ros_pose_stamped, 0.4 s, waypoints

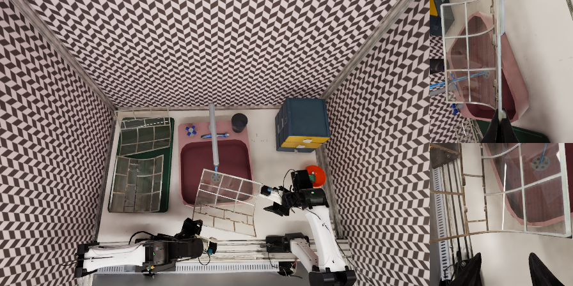R 172 -190 186, -1 61 -79, 94 -26 -21, 51. L 97 91 192, 49 -44 -75, -71 29 -64, 1. Camera 89 27 1150, 35 0 -94, -1 -100 0
right_pose: {position: {x: 0.1724, y: -0.1901, z: 0.1860}, orientation: {x: -0.772, y: -0.547, z: -0.183, w: 0.266}}
right_gripper: {position: 0.0513}
left_pose: {position: {x: 0.0972, y: 0.0911, z: 0.1922}, orientation: {x: -0.488, y: 0.798, z: -0.339, w: 0.100}}
left_gripper: {position: 0.0012}

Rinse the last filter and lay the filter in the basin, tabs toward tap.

right_pose: {position: {x: 0.1867, y: -0.1801, z: 0.1669}, orientation: {x: -0.760, y: -0.449, z: -0.161, w: 0.442}}
right_gripper: {position: 0.0518}
left_pose: {position: {x: 0.0895, y: 0.1144, z: 0.1772}, orientation: {x: -0.383, y: 0.843, z: -0.354, w: 0.128}}
left_gripper: {position: 0.0000}
